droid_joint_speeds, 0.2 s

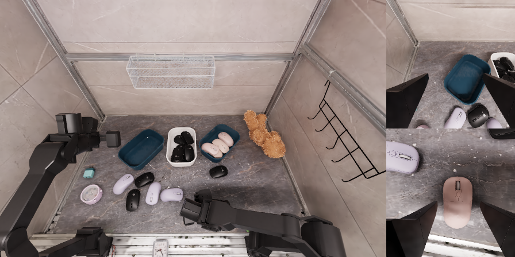R joints 71 74 39 -44 20 60, 127 -109 58, 38 6 -92, 16 -99 0, 67. L joints 0 71 73 -44 1 0, 356 305 283, 76 -1 -65, 0 -100 1, 86. Camera -48 -56 803, 65 -1 -76, -1 -100 0

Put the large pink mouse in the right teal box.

[-0.02, 0.19, -0.26, 0.44, 0.00, 0.02, 0.20, 0.00, 0.00, 0.00, 0.00, 0.00, 0.00, 0.00]
